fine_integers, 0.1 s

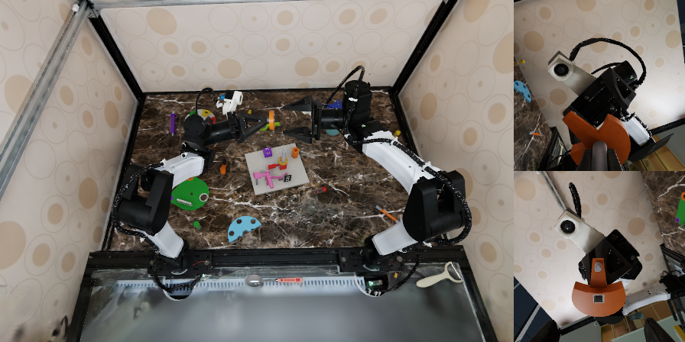R 332 -40 319, 7 99 -10, -45 -5 -89, 72. L 335 32 312, 15 -97 17, -31 11 94, 11. Camera -150 43 923, 47 1 -88, -2 -100 -2
33174,-3986,31860,-16159,4410,2900,7171,33532,3202,31199,14089,-958,3745,1138

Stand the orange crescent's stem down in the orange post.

33374,-1826,31842,-16168,4299,2938,7110,33531,3202,31199,14089,-958,3745,0
